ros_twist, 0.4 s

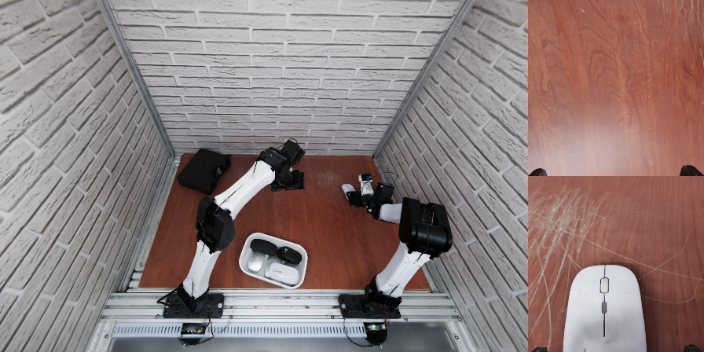R 464 -378 49, 80 10 -59, 13 -99 1, 77. L 385 -40 201, 26 -36 -90, -12 -93 34, 78. Camera -111 83 882, 63 -2 -78, 0 -100 2

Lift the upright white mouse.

right_twist: {linear: {x: 0.001, y: -0.001, z: 0.002}, angular: {x: 0.00, y: -0.01, z: 0.00}}
right_gripper: {position: 0.077}
left_twist: {linear: {x: 0.017, y: -0.012, z: -0.013}, angular: {x: -0.03, y: 0.00, z: 0.04}}
left_gripper: {position: 0.079}
